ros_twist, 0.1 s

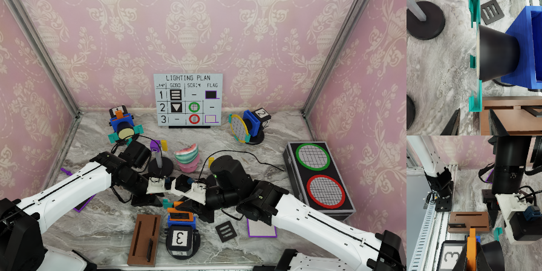R 142 14 246, 3 86 -51, 100 -5 -3, 8. L 215 92 127, -4 -50 -86, -100 5 1, 33. Camera -127 -39 879, 63 -1 -77, -1 -100 1

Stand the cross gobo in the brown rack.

right_twist: {linear: {x: 0.000, y: 0.000, z: 0.000}, angular: {x: 0.00, y: 0.00, z: 0.00}}
right_gripper: {position: 0.000}
left_twist: {linear: {x: 0.000, y: 0.000, z: 0.000}, angular: {x: 0.00, y: 0.00, z: 0.00}}
left_gripper: {position: 0.032}
